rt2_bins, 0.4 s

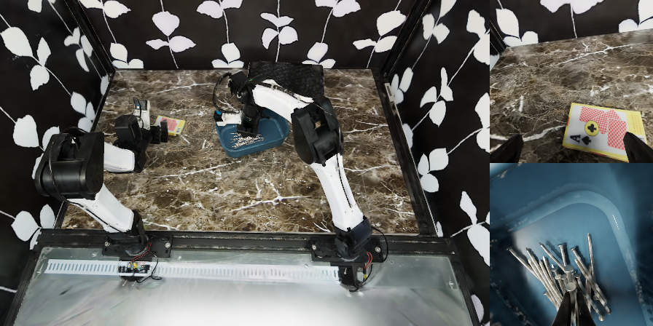R 388 -2 33, 5 17 -98, 99 -12 3, 2. L 403 324 80, 92 4 -40, -1 -99 -12, 95. Camera -193 -35 842, 50 3 -87, 3 -100 -2

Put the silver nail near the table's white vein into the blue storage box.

0 127 128 143 131 122 128 213 128 128 128 128 128 128 0
